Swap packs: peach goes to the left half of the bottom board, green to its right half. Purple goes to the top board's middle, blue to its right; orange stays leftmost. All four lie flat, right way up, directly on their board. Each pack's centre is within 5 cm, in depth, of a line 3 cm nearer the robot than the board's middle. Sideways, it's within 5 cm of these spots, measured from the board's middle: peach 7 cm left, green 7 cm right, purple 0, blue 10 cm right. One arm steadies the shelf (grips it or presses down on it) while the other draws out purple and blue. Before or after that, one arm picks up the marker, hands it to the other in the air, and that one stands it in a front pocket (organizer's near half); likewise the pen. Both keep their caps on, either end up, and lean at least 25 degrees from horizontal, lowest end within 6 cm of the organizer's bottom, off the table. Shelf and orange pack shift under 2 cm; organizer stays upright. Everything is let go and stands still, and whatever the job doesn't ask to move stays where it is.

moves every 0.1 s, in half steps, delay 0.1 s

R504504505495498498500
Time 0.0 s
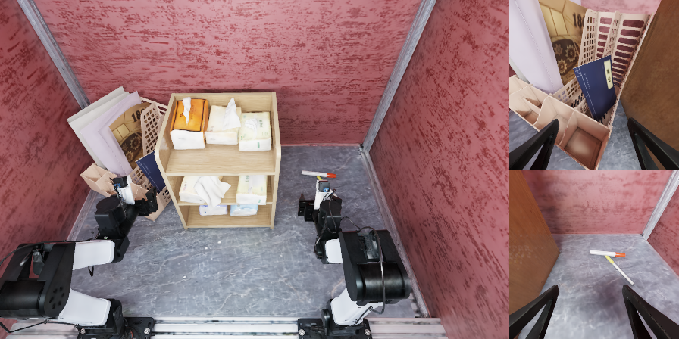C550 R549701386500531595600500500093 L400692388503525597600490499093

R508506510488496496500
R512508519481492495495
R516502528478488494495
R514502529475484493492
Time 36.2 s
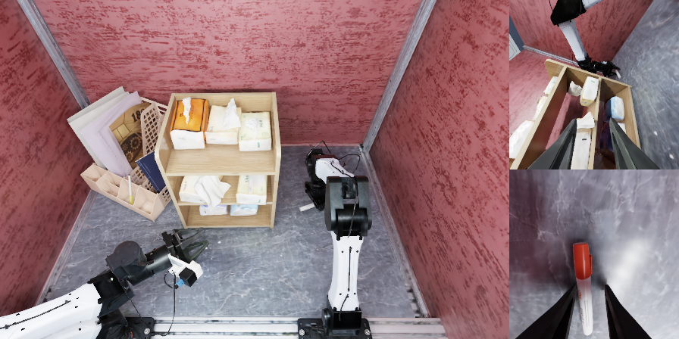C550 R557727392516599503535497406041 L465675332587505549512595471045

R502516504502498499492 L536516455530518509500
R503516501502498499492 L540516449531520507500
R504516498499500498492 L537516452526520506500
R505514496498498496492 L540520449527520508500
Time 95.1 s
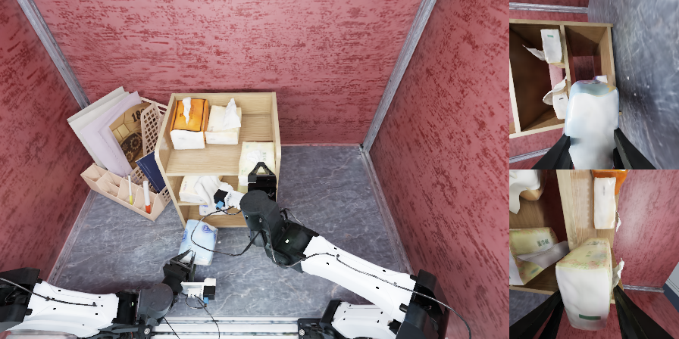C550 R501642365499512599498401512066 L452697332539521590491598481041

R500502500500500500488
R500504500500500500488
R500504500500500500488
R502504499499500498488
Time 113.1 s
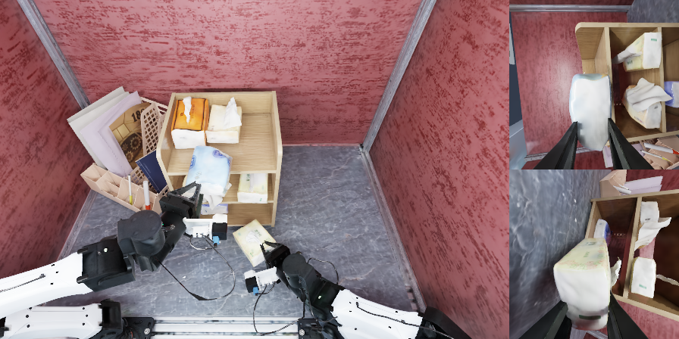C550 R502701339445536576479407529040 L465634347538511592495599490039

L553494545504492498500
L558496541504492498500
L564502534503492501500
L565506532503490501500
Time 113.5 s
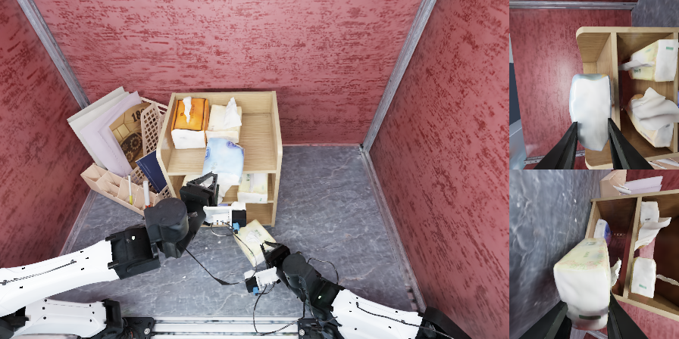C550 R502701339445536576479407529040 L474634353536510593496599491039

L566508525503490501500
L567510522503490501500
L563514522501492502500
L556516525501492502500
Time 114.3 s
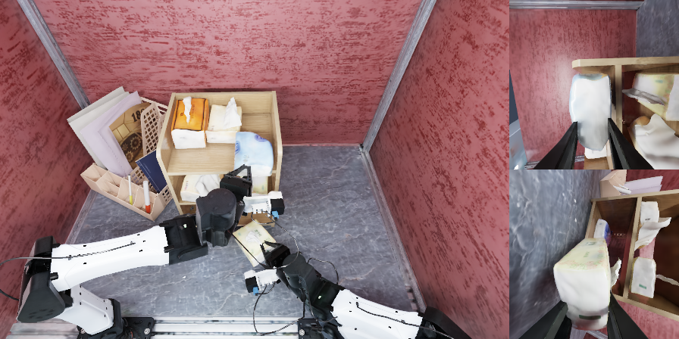C550 R502701339445536576479407529040 L493637361531509595497600492039

L502530510
L499532509498496505500
L499538509498496510500
L499540509496496510500
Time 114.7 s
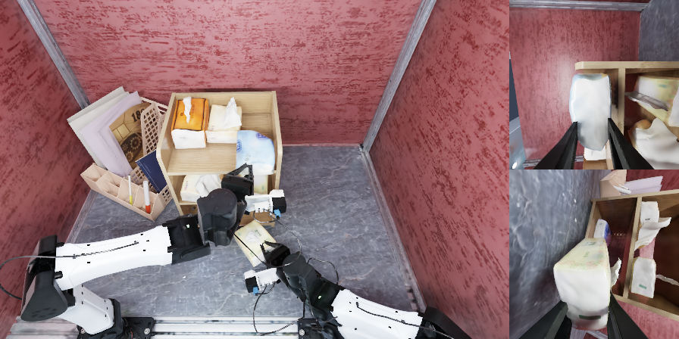C550 R502701339445536576479407529040 L493635361532507595500600493039

L499540509496496510540
L499540509496496510540
L499540509496496510523
L499536507496498510500
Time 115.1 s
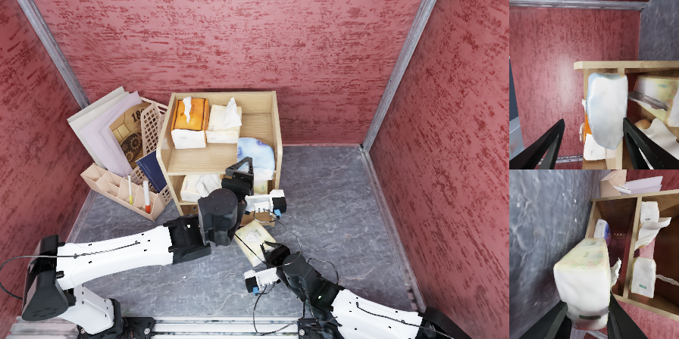C550 R502701339445536576479407529040 L493637362531507595500600493078

L500524504499498507500
L498512501
L505508485
L507506475
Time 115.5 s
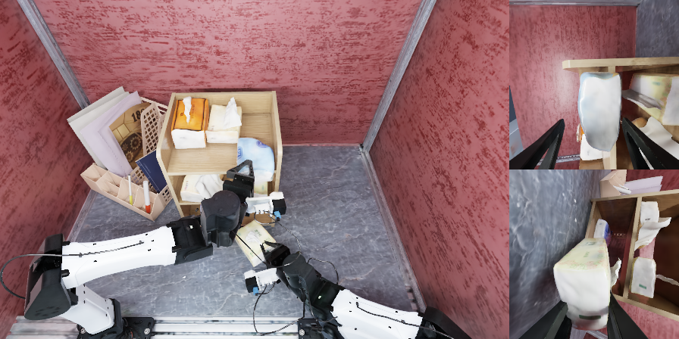C550 R502701339445536576479407529040 L493640363529509595497600492078

L510506468
L511504469
L508502473
L505500476
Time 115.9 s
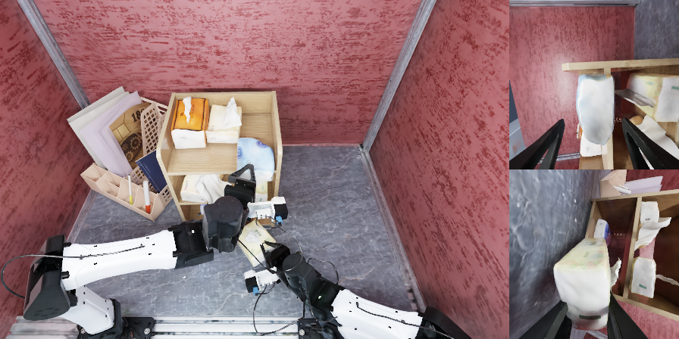C550 R502701339445536576479407529040 L494641360529509595496600492078

L507500475
L508500473
L506500474
L506500478
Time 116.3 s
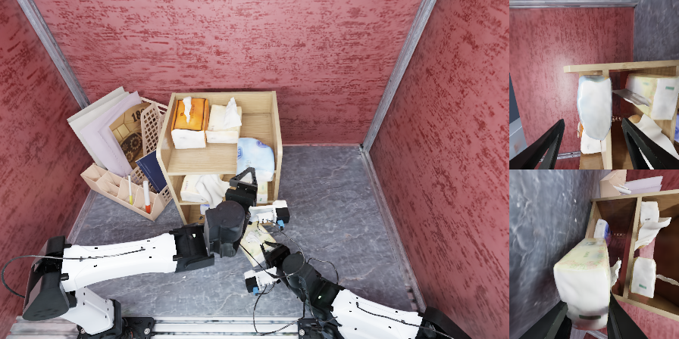C550 R502701339445536576479407529040 L494641357528509596496600492078

L504500483
L502498488
L502498488497502499494
L502500490497504499494
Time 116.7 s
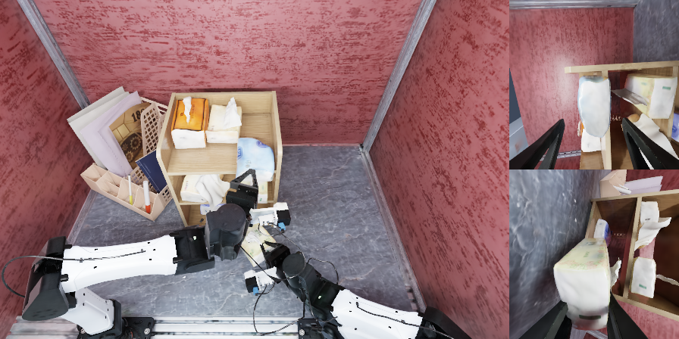C550 R502701339445536576479407529040 L495641356528509596496600492077

L502500490497504499488
L500498494499502498488
L500496496500502500488
L498494496500502500488
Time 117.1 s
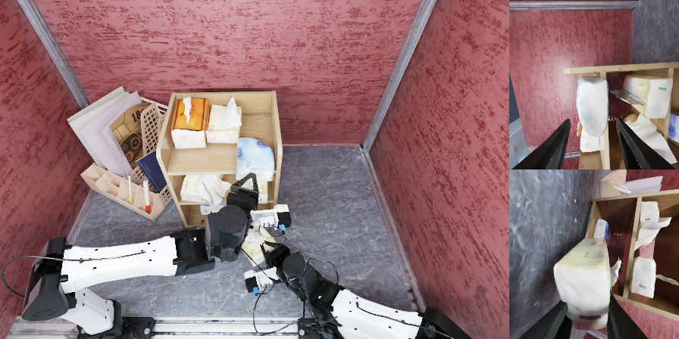C550 R502701339445536576479407529040 L495641355529509595496600492061

L497494499500502500488
L497494499499500498488
L497492499501500497488
L497492499501500497488
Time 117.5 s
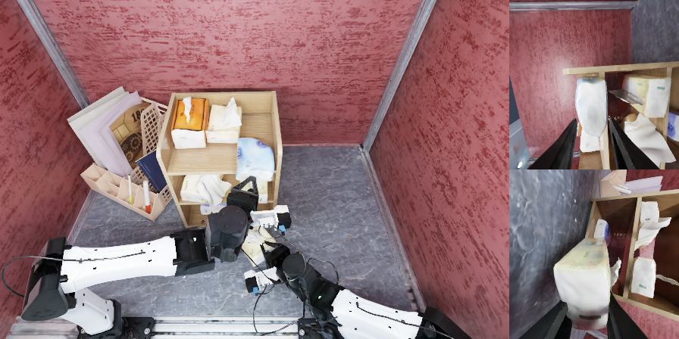C550 R502701339445536576479407529040 L495642355529510595495599491042

L499492498501500497488
L500494500501500497488
L500498500500500500488
L502498499500500500488
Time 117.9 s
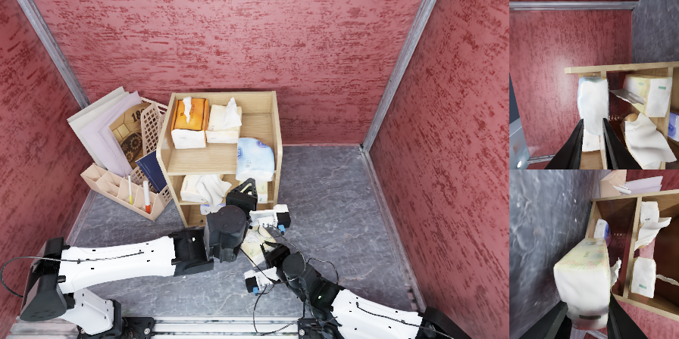C550 R502701339445536576479407529040 L495641355529510595496600491024

L502498499500500500488
L502498499500500500491
L501498502500500500493
L501498502500500500495
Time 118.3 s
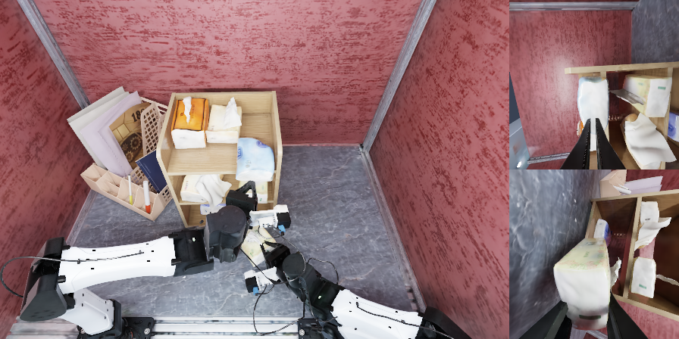C550 R502701339445536576479407529040 L495641354529510595496600491006

hold
hold
hold
hold
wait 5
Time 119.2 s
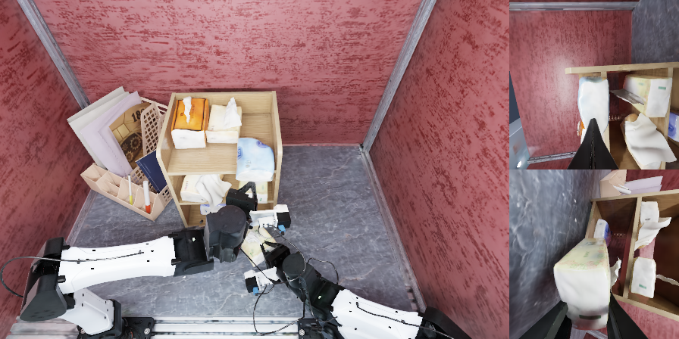C550 R502701339445536576479407529040 L495641354529510595496600491000

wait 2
L488502507
L476502516
L474502526
L471504536
L481510538
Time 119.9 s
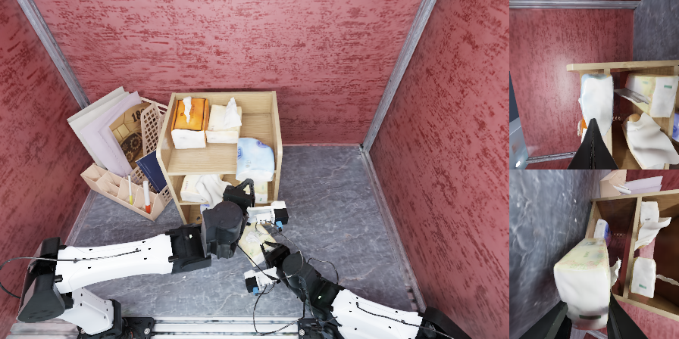C550 R502701339445536576479407529040 L493639357529509595497600491000

L491514536
L498514538
L504514542
L510512546
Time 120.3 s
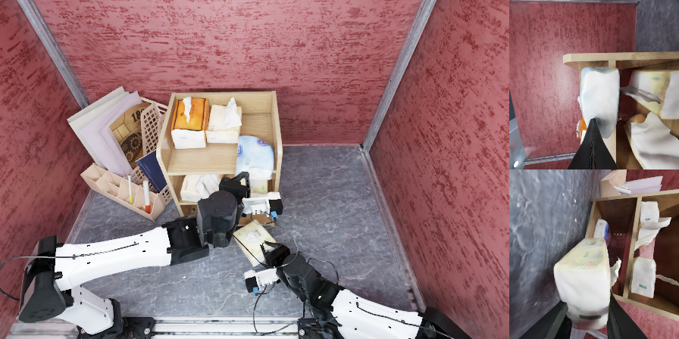C550 R502701339445536576479407529040 L490639362528510595497600491000

L520512548
L522510547
L522508547
L516508533
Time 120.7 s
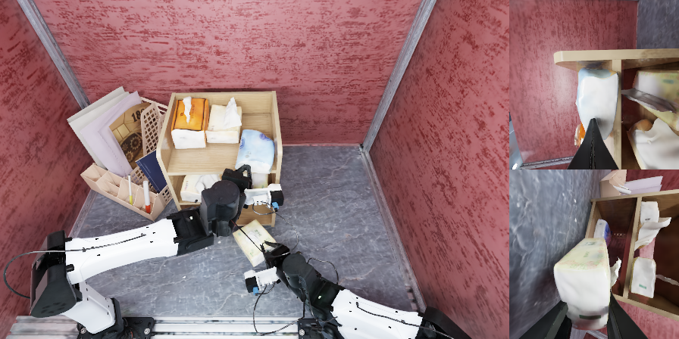C550 R502701339445536576479407529040 L492640369528510595497599490000

L511508521
L508508510
L508508510
L503500481
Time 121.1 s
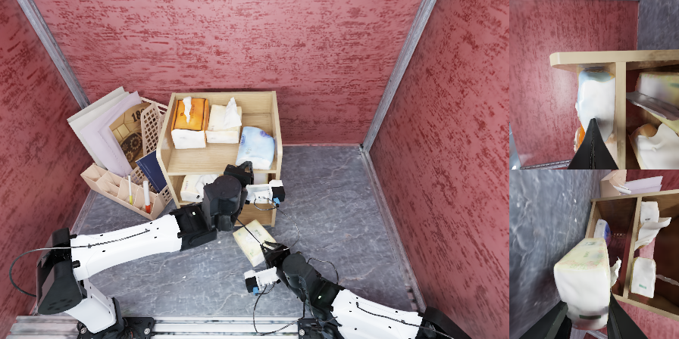C550 R502701339445536576479407529040 L493640371529510595497599490000

L497492451
L496492448
L479486433
L459486428501498502500
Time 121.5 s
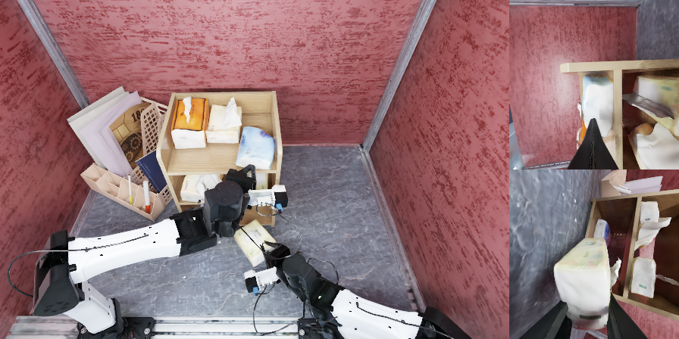C550 R502701339445536576479407529040 L495638366531509595497600491000

L448490422
L458496440
L444504454498500505500
L428514463496502506500
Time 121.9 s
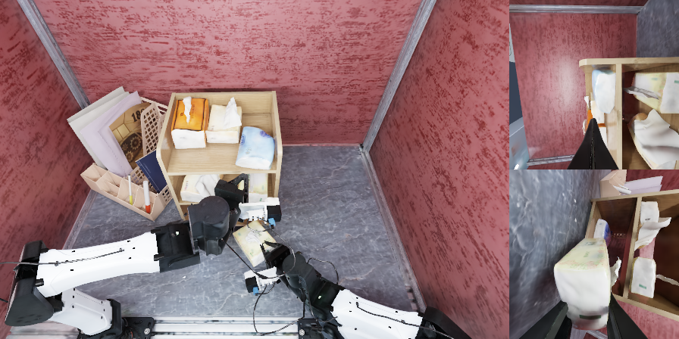C550 R502701339445536576479407529040 L490633355533507594498600493000

L412520459496504506500
L432510467
L437512468497506503500
L444520469496508506500
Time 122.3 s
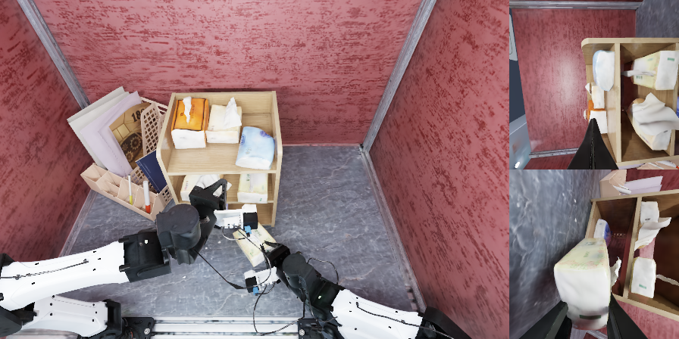C550 R502701339445536576479407529039 L477632350534507594499600493000

L443530467495510509500
L448524469494508507500
L465524478496508506500
L473530481495506509500
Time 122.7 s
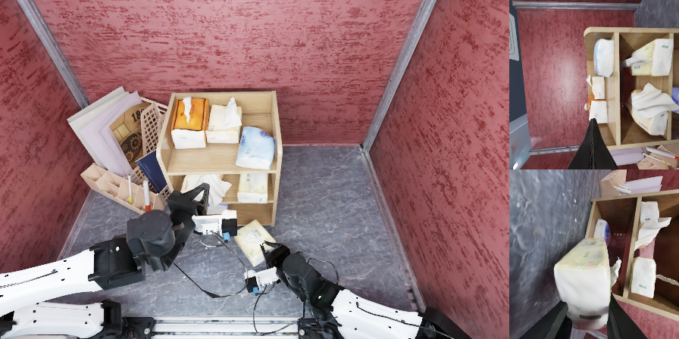C550 R502701339445536576479407529039 L467630346536507593499600493000

L481534484495506509500
L481532484495506509500
L481528486496506506500
L484526487496506506500
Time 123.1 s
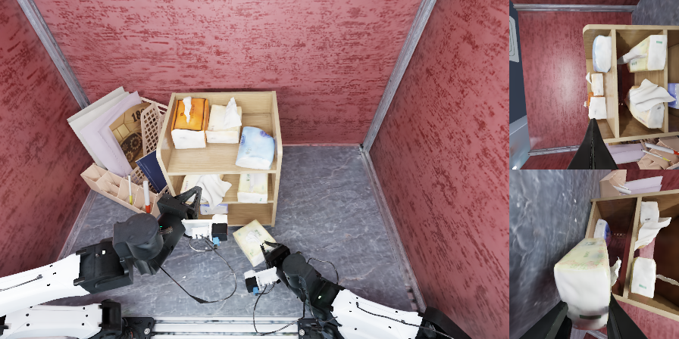C550 R502701339445536576479407529039 L463631344538508592497600492000

L485526489496504506500
L485526489496504506500
L485528491496504506500
L491528493496502506500
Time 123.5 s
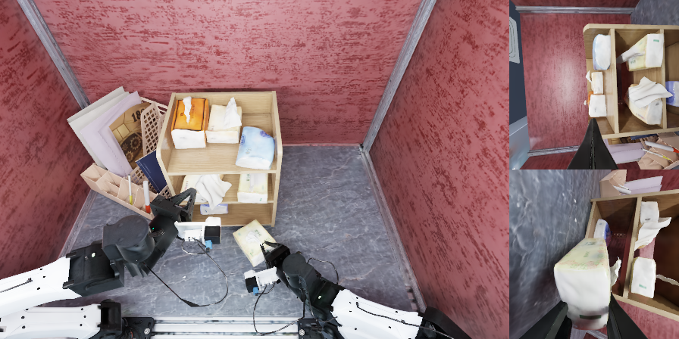C550 R502701339445536576479407529039 L461631342540508591497600492000

L496528495496502506500
L500528496496502506500
L501526497496502506500
L501526497498502505500
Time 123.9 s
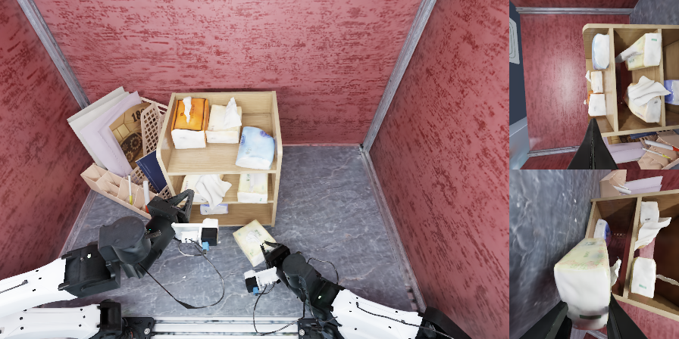C550 R502701339445536576479407529039 L460631342540509591497600492000

L501524497
L501520497
L499508498
hold
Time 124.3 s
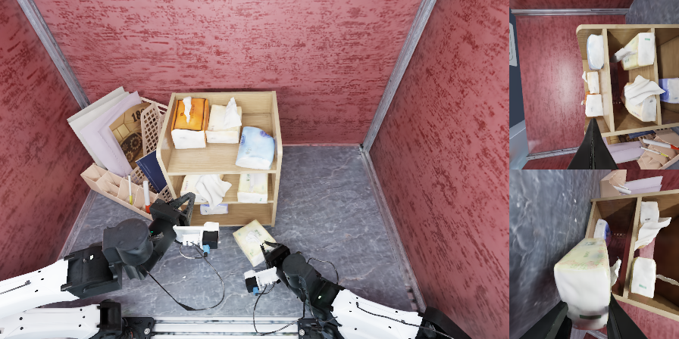C550 R502701339445536576479407529039 L460634342541511591494599491000

hold
hold
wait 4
R499502507502506499500
R495504513503512501500
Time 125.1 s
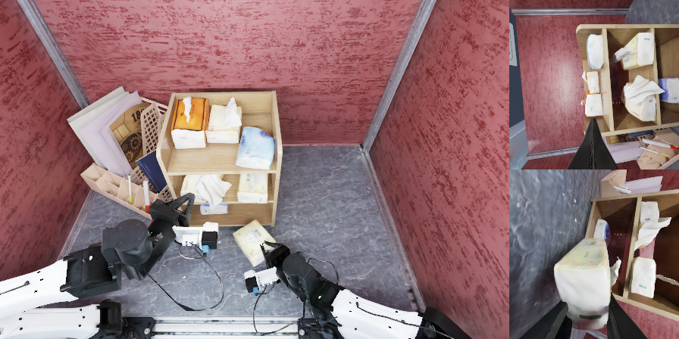C550 R502701340445535576479406529039 L460634341541511591494599491000

R492500523505520502500
R491496530509524505500
R488480539515530511500
R489472546519536516500
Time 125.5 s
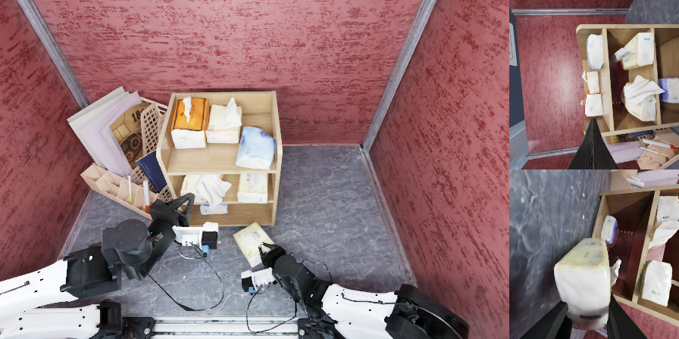C550 R501707341452540578475409532039 L460634341541511591494599491000

R485466552523540519500
R484466556524544521500
R486470560525550520500
R488472561525554520500
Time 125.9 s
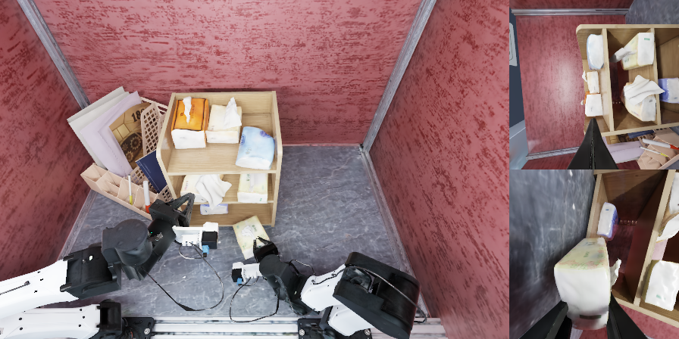C550 R497708348465535587481406530039 L460634341541511591494599491000

R499480570525552518500
R512488575522546517500
R530500578516534513500
R542508580510522509500
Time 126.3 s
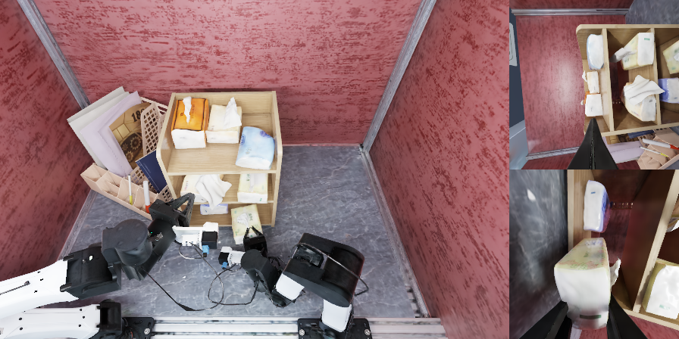C550 R493708358481525595491403523039 L460634341541511591494599491000

R536512556507512506500
R515516531505502502500
R498518505
R492520497
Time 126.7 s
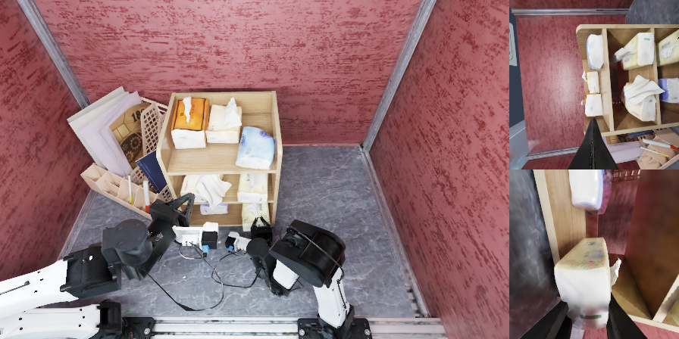C550 R500711368490522597496402521039 L460634341541511591494599491000

R498518496
R500520494
R500514494
R500508496
